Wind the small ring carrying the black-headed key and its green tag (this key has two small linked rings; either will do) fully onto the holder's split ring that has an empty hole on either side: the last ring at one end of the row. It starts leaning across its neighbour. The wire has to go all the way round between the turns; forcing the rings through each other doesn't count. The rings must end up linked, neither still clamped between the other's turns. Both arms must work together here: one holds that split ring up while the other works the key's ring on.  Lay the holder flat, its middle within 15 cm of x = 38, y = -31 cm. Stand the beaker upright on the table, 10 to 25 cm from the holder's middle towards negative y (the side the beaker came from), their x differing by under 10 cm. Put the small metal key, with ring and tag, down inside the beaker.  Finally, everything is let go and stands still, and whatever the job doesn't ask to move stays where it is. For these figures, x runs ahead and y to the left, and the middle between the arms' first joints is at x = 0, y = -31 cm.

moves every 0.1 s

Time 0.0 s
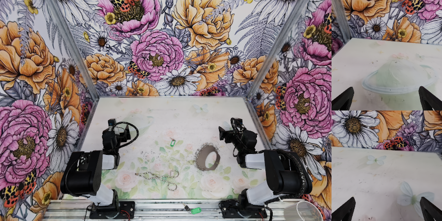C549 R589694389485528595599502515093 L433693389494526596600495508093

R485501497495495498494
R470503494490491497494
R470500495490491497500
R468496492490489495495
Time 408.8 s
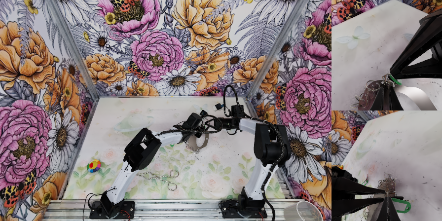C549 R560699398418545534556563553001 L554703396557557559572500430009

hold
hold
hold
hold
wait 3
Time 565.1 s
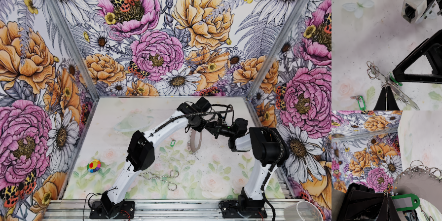C549 R550685385405501533496599484001 L544685384530588537577500436002

R501502501496501503499 L501497500
R500501500497501502499 L500497499502500498500
L500497498503500497500
R498498498 L499495497504500496500
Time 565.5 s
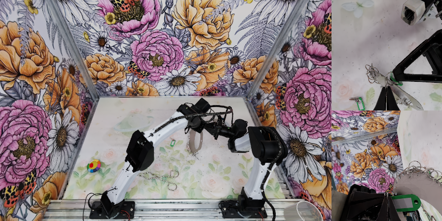C549 R550686385406501533494598480001 L544686384531587538577500436002

R497495496 L497491496505500496500
R495493495 L495489494506500495500
R495491494 L494487492507500495500
R494487493 L492483491508499494500
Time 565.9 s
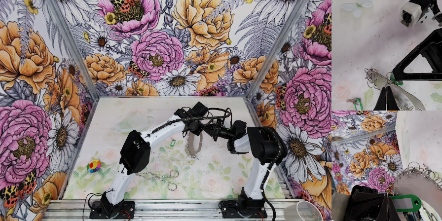C549 R548688383405502532495597478001 L543688381535585541577499436003

R494484493503502501499 L492480492510499494500
R493481492504502501499 L492477493511499493500
R493480493504503501499 L492476494512498492500
R493481493504503501499 L492476494512498492500
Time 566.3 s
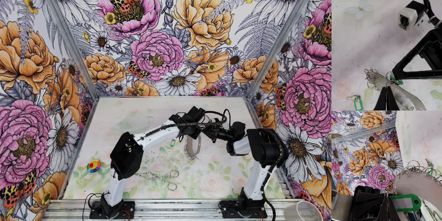C549 R546686379405502530495597477001 L540686378540580546576499436003

R493481493503504501499 L492477494512498492500
R493481493502504502499 L492477494512498492500
R494481493502504502499 L492476495513498491500
R494480495502504502499 L492476495513498491500
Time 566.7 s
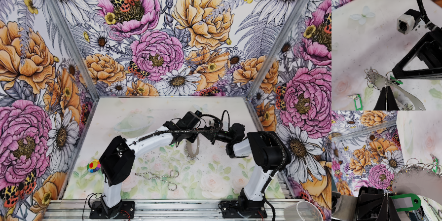C549 R543684376405501531494597477001 L537684374545573552576499436003

R495479495502504501499 L493475496513498491500
R496478496502504501499 L494473498514498490500
R497479497501504502499 L495473498514498490500
R497480498501504502499 L496474500514498491500
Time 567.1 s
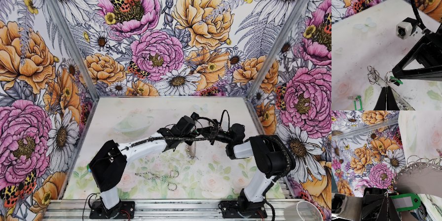C549 R541680373405501531493597477001 L535681372551563559577498436003

R498480500501504502499 L497475500513498491500
R500479501501504502499 L498474502514499491500
R501478502501503502499 L499472503514499491500
R502478503501503502499 L500472504514499491500
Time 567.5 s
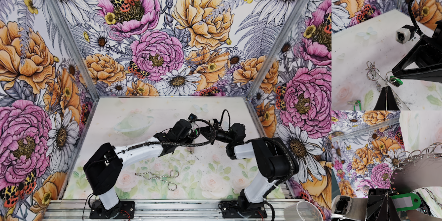C549 R540677373405500532492597476001 L534678371555554564577498436003

R502477504501503502499 L501472506515498491500
R503476506501503501499 L502470507515498490500
R504474507502503502499 L503468509515498490500
R505472509503502502499 L505466510515499489500
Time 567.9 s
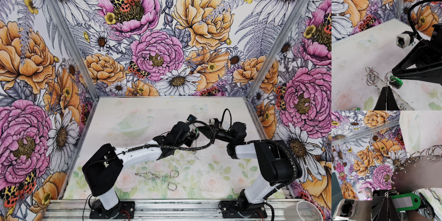C549 R541675373406501534491596473001 L535676372558545568577499436003

R506471509503501502499 L506466510515499489500
R507473510503501502499 L507467510515499489500
R508474510503501501499 L509468510514500489500
R508477510 L509471510514500490500
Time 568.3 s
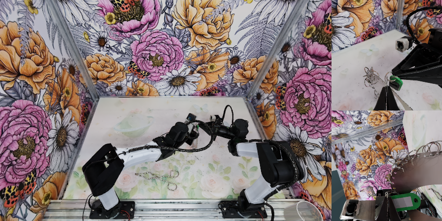C549 R542670375405499533491596475001 L536672374560535572577499437003

R509479511500502501499 L510473510513500490500
R509482510 L510475510513500490500
R508483510 L509476510513500490500
R507483509 L508477508512501491500
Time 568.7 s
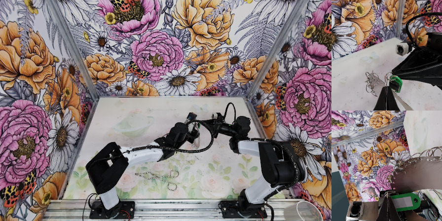C549 R544668378406499534490596474001 L538670376561526575578499437003

R505483507 L507478507512501491500
R504484506 L506479506511501492500
R504486505 L505481505510500492500
R503487503 L504482504509500493500
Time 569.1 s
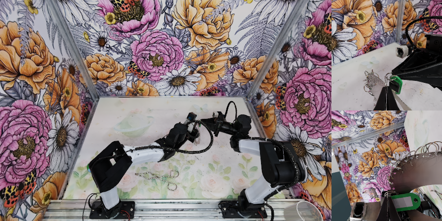C549 R545667379406499534490596474001 L539669377562519576578499437003

R502488502 L503482503508500494500
R501488502 L503482502507501495500
R501488502 L503482502506501496500
R501488502 L503483502506500496500
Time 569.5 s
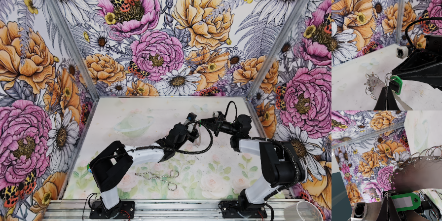C549 R545667379406499534490596473001 L539669378562518576577499437003

R501488502 L503483502506500496500
R501488502 L503483502506500496500
R501489501 L503483502506501496500
R502491501 L503484502505501496500
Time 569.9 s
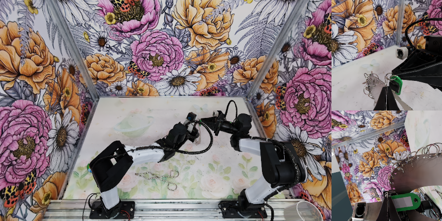C549 R545666380406499534490596473001 L539668378562516577578499437003

R501493501 L503486501505501497500
R501494501 L503488501504501497500
R501494501 L503488501504501497500
R501494501 L503488501504501497500
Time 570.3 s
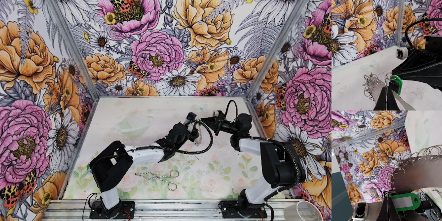C549 R545665380406499534489596473001 L539667378562516577578499437003

R501494501 L503488501504501497500
R501494501 L503488501504501497500
R501495500 L503489501504501498500
R501498500 L502491501503501498500
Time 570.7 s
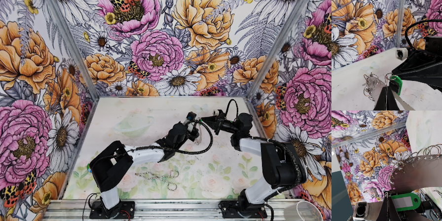C549 R546664380406499534489596475001 L540666378563514577578500437003

L502493501
L502495501
L502495501
L502494500
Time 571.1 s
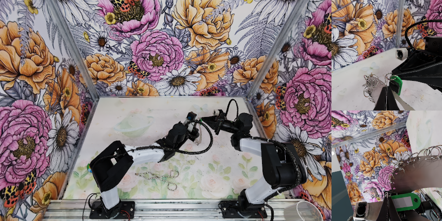C549 R546664380406498534489596475001 L540666378563513577578500437003

L501495500
L501495500
L501495500
L501495500
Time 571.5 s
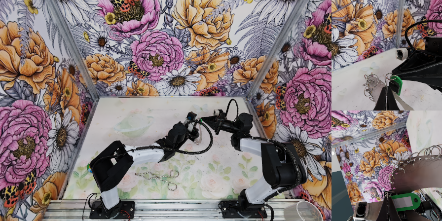C549 R546664380406498534489596475001 L540666378563513577578500437003

L501495500
L501495500
L501496500
L501496500
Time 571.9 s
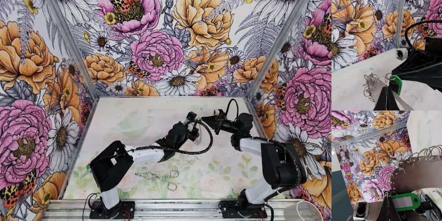C549 R546663380406498534489596476001 L540665378563512577577500437003

R500502500 L501496500
R500502500 L501496500
R500502500 L501496500502500498500
R500502500499501501499 L501496500504500497500
R500503500 L501497501506500495500
R500504499497500501499 L501498500507500494500
R499505499496500501499 L501499499507500494500
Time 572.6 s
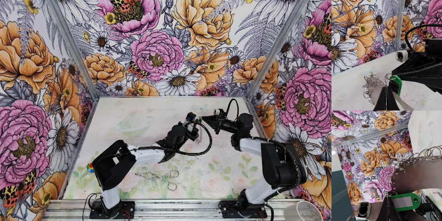C549 R546663380407497535488597477001 L540665379563506577577499437003

R499506499496500501499 L500499499507500495500
R499506498496500501499 L500499499507500495500
R499506498496500501499 L500499499507500495500
R499506498496499501499 L500499499507500495500
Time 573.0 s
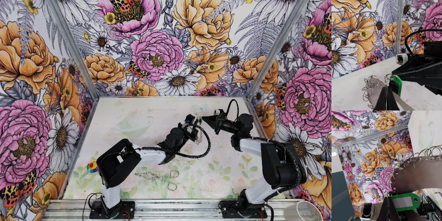C549 R546663380407497536487596476001 L540665379563498577577500437003

R498506498496499501499 L500498499506500495500
R498506498496499501499 L500498499506500495500
R498507498496499501499 L500499498506500494500
R498507498496499501499 L499500498507500494500
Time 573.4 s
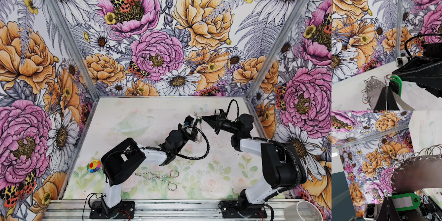C549 R546662380407496537486596476001 L541665379563490577577499437003

R498508498495499501499 L499500498507500494500
R498508498495499501499 L499500498507500495500
R498508498495499501499 L499499499506500495500
R498508498495499501499 L499499498506500495500
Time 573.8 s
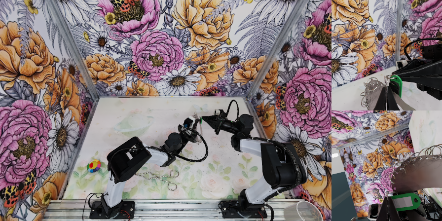C549 R546662380407496537486596475001 L541665379562482576577499437003

R498508498495499501499 L499500499506500495500
R498509498495499501499 L499500499506500495500
R498509498495499501499 L499500499506500495500
R498508498496499501499 L499499499505500496500
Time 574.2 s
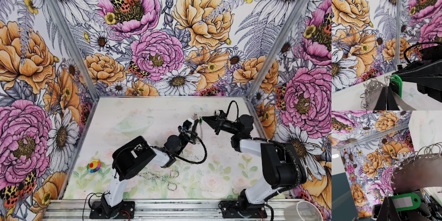C549 R546663380407496537485595473001 L541666379561475575577499436003

R498508499496499501499 L499498500503500498500
R498507499497499501499 L499498500
R498507500497499500499
R498508500497500500499
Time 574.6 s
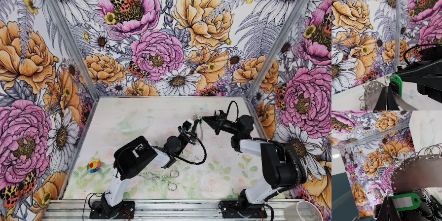C549 R546662380407495537484595473001 L541665378561473574577500436003

R498509500496500500499
R498509500496500500499
R498509500496500500499
R498509500496500500499
R498509500497500500499
R499508500497500500499
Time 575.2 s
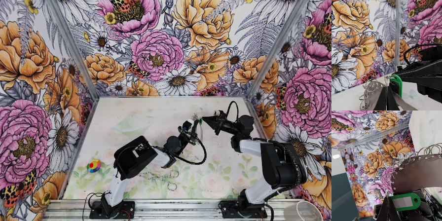C549 R546663380407495537484595473001 L541666378561473574577500436003

R499507501
R499507501
R499506501
R499507501
R499507501
R499506501
R499506501
R499506500
R499507500
R499507501497499500499 L500499501501500499500
R499507501497499500499 L500499500
R499507501497499500499 L500498500502500498500
R499507500497499500499 L500498500502500498500
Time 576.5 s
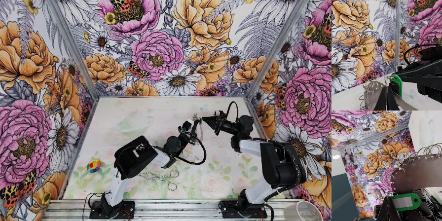C549 R546663380407495537484595472001 L541666379561472574577500436003

R499507500497499501499 L500497500502500497500
R499506500497499501499 L500497500502500497500
R499505499 L500496500503500497500
R499505499 L500495500503500497500
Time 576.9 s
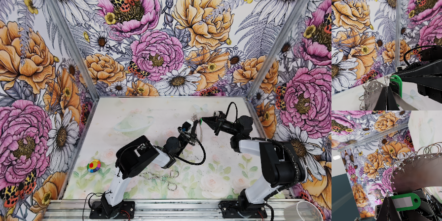C549 R546664380407495537484594471001 L541667379561471574577499436003

R499505499 L501494500503500497500
R498505499 L501494500503500497500
R499504499 L501493500503500497500
R499504499 L501493500503500497500
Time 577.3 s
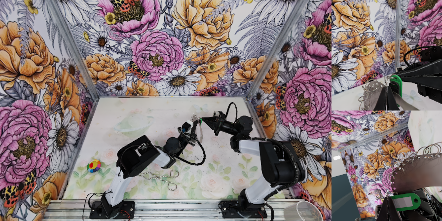C549 R546664380407495537483594471001 L541667379561470574577499436003

R499504499 L501493499503500498500
R499504499 L501493499503500498500
R499504499 L501493499503500498500
R499504499 L501493499502500498500
R499504499 L501493499502500497500
R499504499 L501493499502500497500
R499504499 L501493499502500497500
R500503499 L500492499502500497500
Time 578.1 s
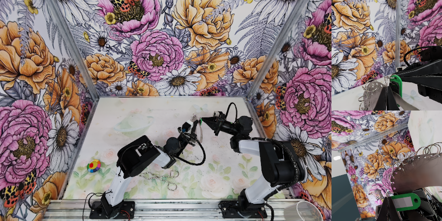C549 R546664380407495537483594470001 L541667379561470574577500436003

R500503499 L500492499502500497500
R500502499 L500491499503500497500
R499502499 L500491499502500497500
R499502499 L500491499502500497500
R499502499 L500491499502500497500
R500502499 L501491499503500497500
R500502499 L501491499502500497500
R500502499 L500491499502500497500
R499502498 L500491498502500497500
R499502498 L500492499502500497500
R499502498 L500492499502500497500
R500502498 L500492499502500497500
R499502498 L500491499502500497500
R499502498 L500491499502500497500
R499502498 L500491498502500497500
R499502499 L500491498502500497500
R499502498 L500491499502500497500
R499502498 L500492499502500497500
R500502498 L500491498502500497500
R499502498 L500491498502500497500
R499502499 L500491498502500497500
R500502499 L500491498502501497500
R500502499 L500491498502500497500
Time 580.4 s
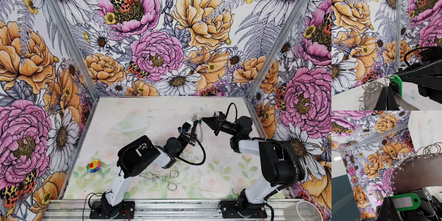C549 R546665380408495538483594470001 L541667379560470574577500437003

L500491498502500497500
R500502499 L500491498502500497500
R499502499 L500492498502501497500
L500491498502501497500
L500491498503500497500
L500491498503501497500
L500491498503501497500
L500491498503501497500
L500490498503501497500
L500490498503501497500
L500490498503501497500
L500490498503501497500
L500490498503501497500
L499490497503501497500
L499490497503501497500
L499491497503501497500
L499490497503501497500
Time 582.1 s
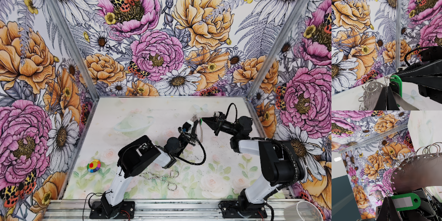C549 R546665381408495538483594470001 L541668379560471574577500437003

L499490497503501497500
L499490497503501497500
L499490497503501497500
L499490497503501497500
